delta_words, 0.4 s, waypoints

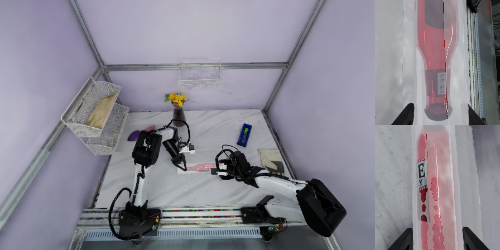R 168 837 384, -53 71 45, -2 -55 84, 58. L -25 844 390, 55 56 -62, 1 -74 -67, 54. Camera 888, -1 76 65, 100 1 0

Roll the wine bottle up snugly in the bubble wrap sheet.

R right 3 down 12 near 13 tipnear 7 ccw 1 tipright 1 close 14 L right 1 up 15 away 6 tipaway 3 tipleft 1 open 39
